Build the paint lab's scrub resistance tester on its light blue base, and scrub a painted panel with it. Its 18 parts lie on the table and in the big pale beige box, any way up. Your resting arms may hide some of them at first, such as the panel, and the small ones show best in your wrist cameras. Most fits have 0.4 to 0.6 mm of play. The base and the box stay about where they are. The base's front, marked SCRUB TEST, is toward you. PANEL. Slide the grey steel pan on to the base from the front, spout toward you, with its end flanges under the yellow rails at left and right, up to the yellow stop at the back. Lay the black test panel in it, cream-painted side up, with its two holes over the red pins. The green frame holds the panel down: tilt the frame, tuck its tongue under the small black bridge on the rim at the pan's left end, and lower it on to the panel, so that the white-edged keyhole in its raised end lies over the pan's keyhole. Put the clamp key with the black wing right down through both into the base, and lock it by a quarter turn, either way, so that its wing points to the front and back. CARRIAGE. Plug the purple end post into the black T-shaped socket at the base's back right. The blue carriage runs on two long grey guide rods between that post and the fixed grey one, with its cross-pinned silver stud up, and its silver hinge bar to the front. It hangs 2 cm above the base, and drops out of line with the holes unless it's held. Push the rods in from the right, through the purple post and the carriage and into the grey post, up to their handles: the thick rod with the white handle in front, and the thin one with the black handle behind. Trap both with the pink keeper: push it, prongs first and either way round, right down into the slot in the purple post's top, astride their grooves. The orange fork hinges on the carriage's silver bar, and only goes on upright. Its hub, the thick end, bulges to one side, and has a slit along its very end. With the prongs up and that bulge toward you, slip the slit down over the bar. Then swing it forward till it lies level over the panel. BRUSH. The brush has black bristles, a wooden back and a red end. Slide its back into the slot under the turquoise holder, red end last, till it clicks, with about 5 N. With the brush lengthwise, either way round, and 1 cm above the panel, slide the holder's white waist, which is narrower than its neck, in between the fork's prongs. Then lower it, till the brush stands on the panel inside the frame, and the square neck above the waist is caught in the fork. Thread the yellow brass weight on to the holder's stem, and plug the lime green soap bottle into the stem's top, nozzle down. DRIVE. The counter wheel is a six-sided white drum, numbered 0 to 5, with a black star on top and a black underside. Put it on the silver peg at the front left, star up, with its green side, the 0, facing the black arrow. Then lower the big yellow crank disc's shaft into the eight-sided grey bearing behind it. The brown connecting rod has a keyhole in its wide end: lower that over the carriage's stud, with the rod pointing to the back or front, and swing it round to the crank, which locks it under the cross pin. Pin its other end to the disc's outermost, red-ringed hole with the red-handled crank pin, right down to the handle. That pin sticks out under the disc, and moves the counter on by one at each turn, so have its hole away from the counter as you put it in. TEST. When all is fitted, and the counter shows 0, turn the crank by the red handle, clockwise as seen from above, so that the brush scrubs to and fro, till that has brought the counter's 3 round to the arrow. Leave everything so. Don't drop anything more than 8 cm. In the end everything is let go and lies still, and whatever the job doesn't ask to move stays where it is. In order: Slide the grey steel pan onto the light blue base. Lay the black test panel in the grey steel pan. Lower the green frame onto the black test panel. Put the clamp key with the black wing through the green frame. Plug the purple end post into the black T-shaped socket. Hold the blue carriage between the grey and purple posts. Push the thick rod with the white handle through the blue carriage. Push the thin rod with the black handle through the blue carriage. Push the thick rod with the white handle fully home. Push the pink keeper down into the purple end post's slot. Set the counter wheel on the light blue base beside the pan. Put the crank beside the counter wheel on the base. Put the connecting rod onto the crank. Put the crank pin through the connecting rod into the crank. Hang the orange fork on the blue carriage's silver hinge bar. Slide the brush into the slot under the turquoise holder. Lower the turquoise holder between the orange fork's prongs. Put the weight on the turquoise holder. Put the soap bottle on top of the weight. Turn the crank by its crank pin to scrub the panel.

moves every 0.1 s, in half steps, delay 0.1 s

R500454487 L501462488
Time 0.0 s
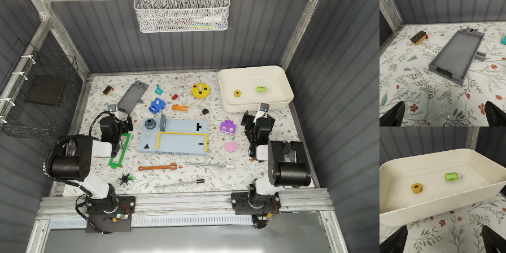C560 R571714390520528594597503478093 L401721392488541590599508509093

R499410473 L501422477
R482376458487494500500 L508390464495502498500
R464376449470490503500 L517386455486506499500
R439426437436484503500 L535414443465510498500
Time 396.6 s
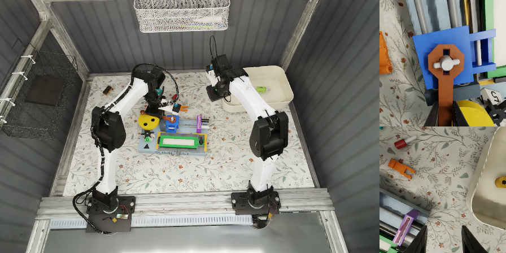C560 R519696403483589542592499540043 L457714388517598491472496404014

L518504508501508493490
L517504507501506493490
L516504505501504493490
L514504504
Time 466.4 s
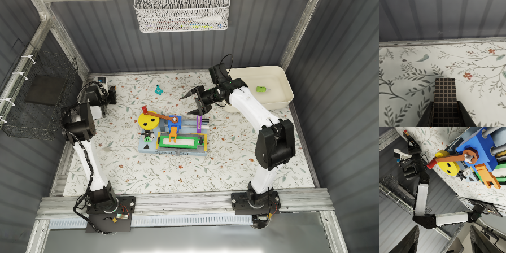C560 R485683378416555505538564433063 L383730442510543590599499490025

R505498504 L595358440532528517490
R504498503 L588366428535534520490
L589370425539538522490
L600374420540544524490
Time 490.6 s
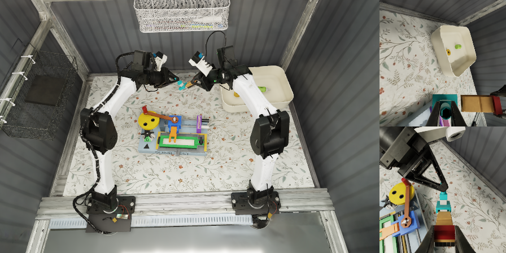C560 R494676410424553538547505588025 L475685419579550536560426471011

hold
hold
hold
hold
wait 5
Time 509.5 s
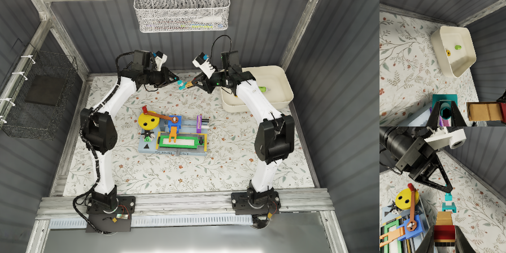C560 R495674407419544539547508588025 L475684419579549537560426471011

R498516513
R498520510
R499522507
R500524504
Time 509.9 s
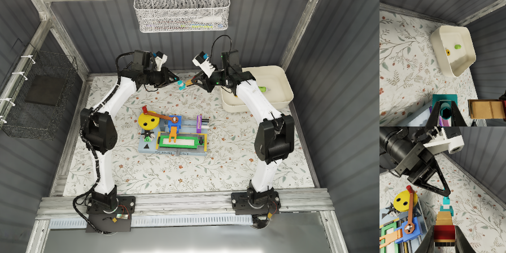C560 R495673408419543540547506588025 L475684419579549536560426471011

R501520502
R502514499
R502508499
R502504499
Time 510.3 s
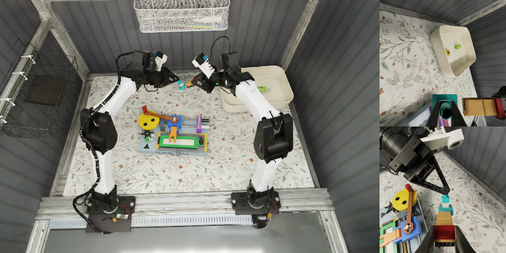C560 R495675409419544540547507588025 L475684419579549536560426471011

hold
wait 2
R497502504496500488490
R495504507491498480490
R495500507492498481490
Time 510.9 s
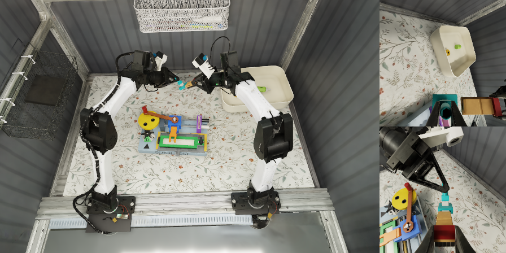C560 R495676409421546540548508587025 L475684419579549536560426471011

R495500498497496486490
R500502487498496492490
R497498490500496496490
R496492493
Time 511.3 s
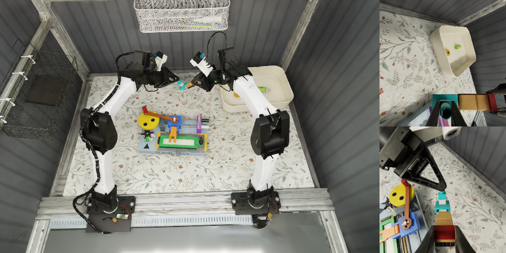C560 R495678410423552538549508587025 L475684419579549536560426470011

R495490496
R496490497
R495488498
R497494499
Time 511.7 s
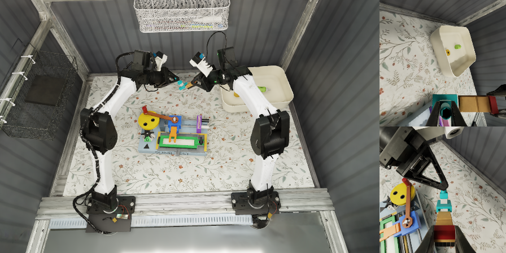C560 R495677410423552537548507588025 L475684419579549536560426470011

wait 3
R499502503
R497504504
R497504504
R497504504
R499504503
R499504503
R499504503
R499504503
R499504503
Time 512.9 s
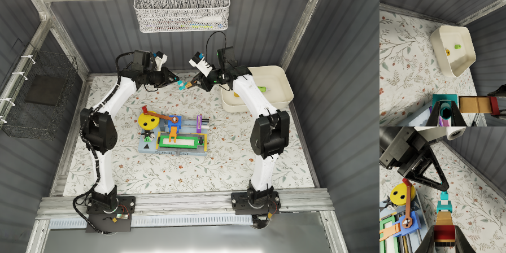C560 R494677410423552537547507588025 L475684419579549536560426470011

hold
hold
hold
R499504498
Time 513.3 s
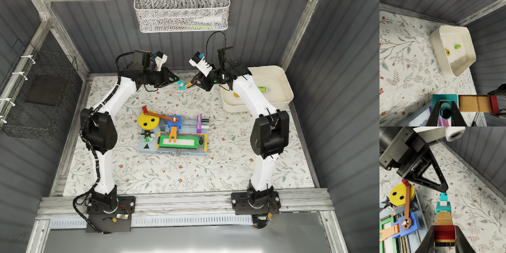C560 R494677410423552538547506588025 L475684419579549536560426470011

R499504498
R501504497
R501504497
R501506497
R499504498
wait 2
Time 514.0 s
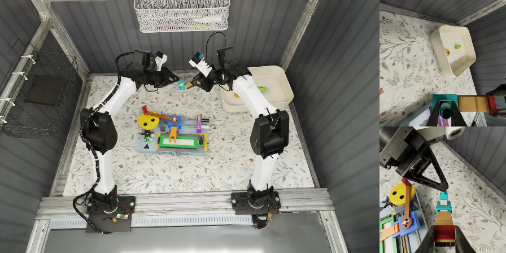C560 R494677410423552537547506588025 L475684419579549536560426470011

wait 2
R502500499
R500500500
hold
R498502501
R498504501
R496506502
R496508502
R496508502
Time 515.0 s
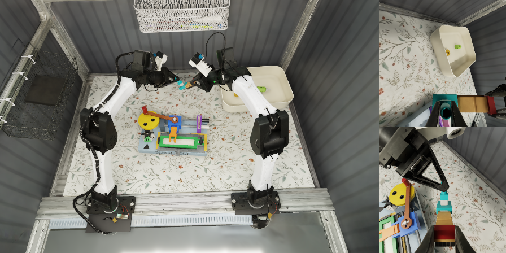C560 R494678410423552537547506588025 L475684419579549536560426470011

R496506502
R498504501
R499504503
hold
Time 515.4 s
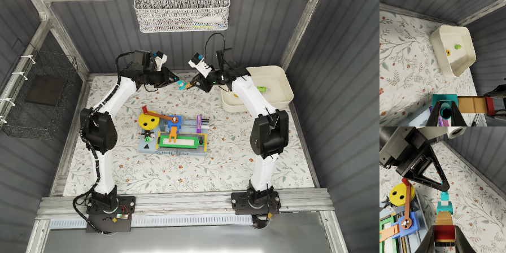C560 R493678410423552537547506588025 L475684419579549536560426470011

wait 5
R496506502
R493510504
R489514506
R489514506
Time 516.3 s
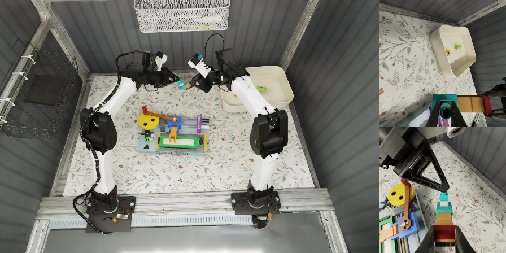C560 R493679410423552537547506588025 L475684419579549536560426470011

R489514506
R489512506
R489512506
R489514506
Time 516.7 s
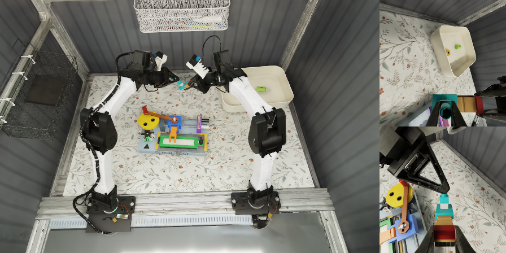C560 R491682411423552537547506588025 L475684419579549536560426470011

R493508504
R491512505
R488516507
R486520508
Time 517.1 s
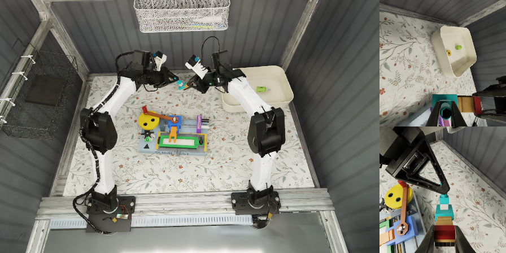C560 R490682412423552537547506588025 L474684419579550537561426471011

R485524506 L503498496
R485526506 L506496494
R485526506 L508496494
R483526507495500498490 L508494494
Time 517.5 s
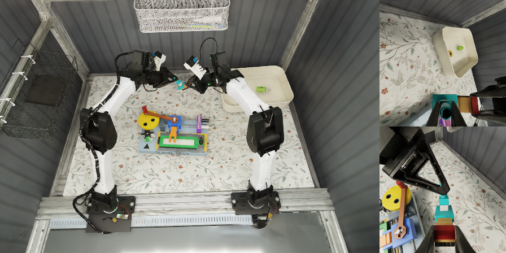C560 R488684413423551538547506588025 L473685420578550538561426471011

R485526506 L509494495
R488520504 L507494496
R495512503 L507494496
R498508501 L505494497
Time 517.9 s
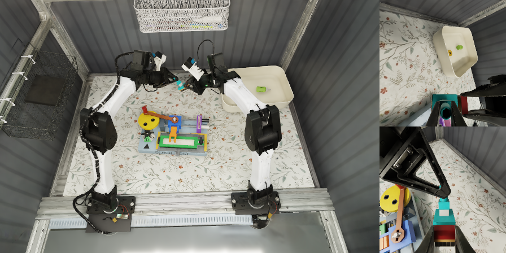C560 R486686413423552537547507588025 L474685419578550537561426471011

R498506501 L505494497
R498506501 L504496498
R498506501 L504496498
R498504501
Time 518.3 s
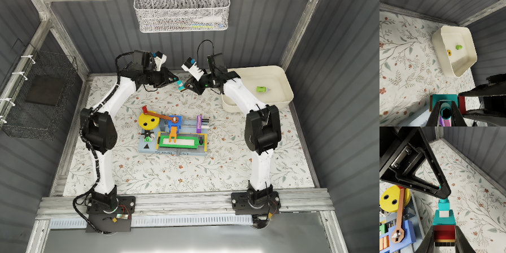C560 R486687413423552537547507588025 L474685419579550537560426471011

hold
hold
R499514498496500497490 L505486497504502498490
R497528495494500497490 L511476494504504495490
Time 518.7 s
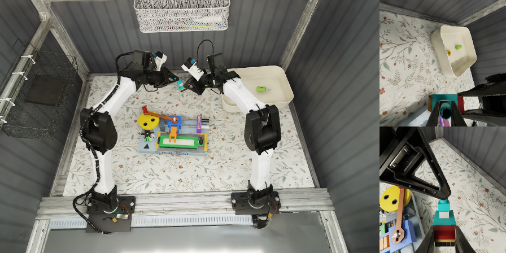C560 R486687413423552537547507588025 L474685419579550536560426471011

R497528495494500497490 L511474494504504495490
R498536492490500494490 L516466492505506493490
R498544492489500492490 L519460490507506492490
R497550490487500493490 L521454489509508491490
R499552489487500493490 L523452488510508490490
R498556488486500491490 L526446486511510487490
R499562485484500491490 L528440485511512487490
R499566485483500489490 L532436483513512486490
R498572483481500490490 L534430482514514484490
R498570483481500490490 L534430482514514484490
R498568483481500490490 L534430482514514484490
R498570483481500490490 L534430482514514484490
R498570483481500490490 L534430482514514484490
R498570483481500490490 L534430482514514484490
R498570483481500490490 L534430482514514484490
R498570483481500490490 L534430482514514484490
R498568483483500489490 L534430482514514484490
R500568484483502489490 L534430482514514484490
R500568484481500490490 L534430482514514484490
R500556487485500492490 L526444486511510487490
R499544489487500493490 L521454489509508491490
R500536491490500494490 L518464491507506492490
R500536491490500494490 L518464491507506492490
R501528493493500495490 L514472492505506493490
R500524496494500497490 L512478493504504495490
R500518496495500496490 L509482495503504496490
R501514497496500497490 L507488496
R502508499499500498490 L505494497502502499490
R500504500 L502498499500500500490
R500502500 L502500499
hold
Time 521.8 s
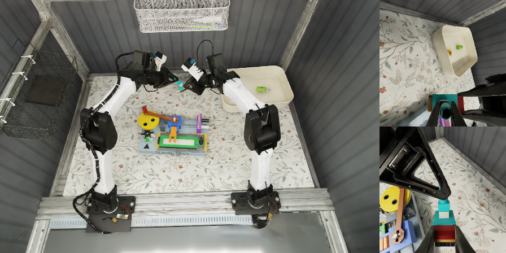C560 R486688414423552536547508588025 L474685419578550537561426472011

hold
R500504500
R499504498
R499504498
R499504498
R500504500
R500504500
R500504500
R500504500500500500528
R500504500500500500528
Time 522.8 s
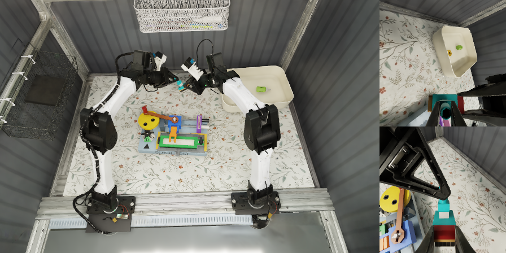C560 R486687414423553536547508588027 L474685419578550537561426472011

R500504500500500500524
R503494496 L483506511500494504490
R508484498 L467510520499488507490
R508482498 L462510522499486507490
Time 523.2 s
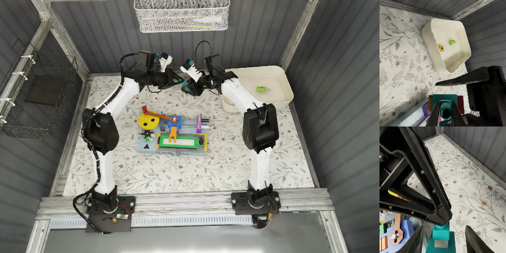C560 R485690414424554535547509588052 L480683416582547532556424468011

R508484498 L469510519499488507490
R505482497 L482510509498492505490
R503480496 L495508503
R501476497506500503500 L499506498
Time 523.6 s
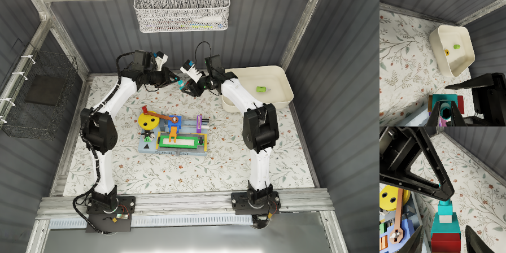C560 R485691413424555535547510588052 L476684419579549536559425471011

R499478498506500503500 L501504497
R498486501 L503502496
R499496503 L503502496
R498504501 L504500498
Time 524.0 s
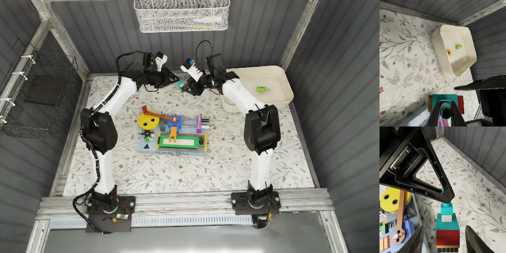C560 R485688413423553536547507588052 L475685419579550536561425472011

R498506501
R500506500
R500506500
R500506500
R500504500
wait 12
R510496497
R519490492
R553476481496504497500
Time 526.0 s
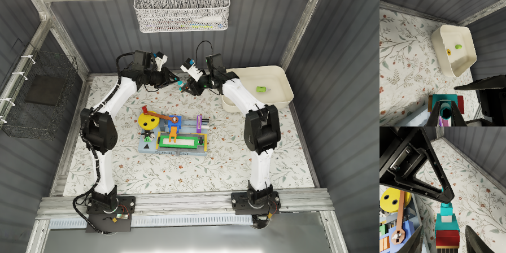C560 R485688413423552536547507588052 L475685419579550536560425472011

R582460467493508495500
R624476468484534486500
R646498476476556476500
R662536484466576470500 L499500473498498505490
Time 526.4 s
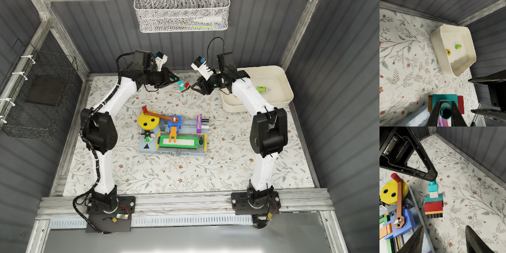C560 R499685412428556541556511582052 L475685419579550536560425472011

R671562493460588467500 L498500445497496511490
R674570495462592466500 L486506401492488523490
R674562495466590466500 L480506370490480532490
R665546496473584467500 L469512358491472543490
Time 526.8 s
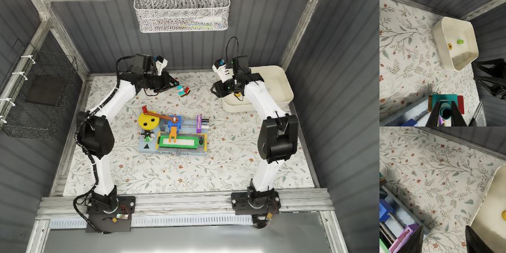C560 R524694411457573552585514551052 L475685409576555536564428475011

R658538495477578469500 L457522360491466550490
R630532494482564475500 L439540369495456559490
R607530493484552479500 L423554378497448567490
R573528493487534484500 L430558381506450567490
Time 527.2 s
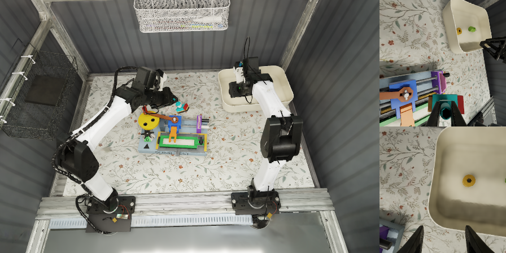C560 R546700412485583555598506517052 L474682384559569542580442483011

R551526493489524488500 L436550384517454566490
R531522495490514490500 L450552398526464561490
R520516494494510492500 L459556411533472557490
R513512495494506492500 L460560442534476552490
